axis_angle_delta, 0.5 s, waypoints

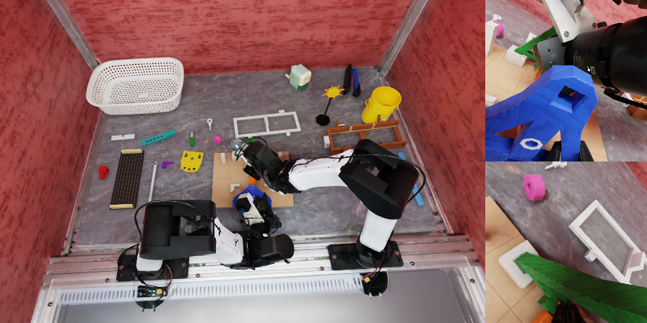R 332 -1 52, 76 25 -59, 59 -65 48, 0. L 169 -22 64, 98 -15 -15, -6 -86 51, 12. Camera -133 34 831, 49 0 -87, -5 -100 -2

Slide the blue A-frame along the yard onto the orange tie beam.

right position: 0.1 0.0 0.0; rotation: -0.24 -0.77 -0.59 0.3
left position: 1.0 -0.2 -0.5; rotation: -0.97 -0.02 0.23 0.1; gripper: 0.0
